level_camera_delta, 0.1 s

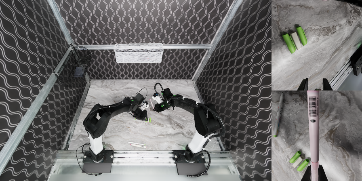R 155 823 467, -50 85 15, 78 38 49, 10. L 70 805 371, 55 82 -16, 73 -57 -38, 24. Camera 899, 0 77 63, 100 1 0

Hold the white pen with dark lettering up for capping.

R574513512516462469490 L511516437524547521499
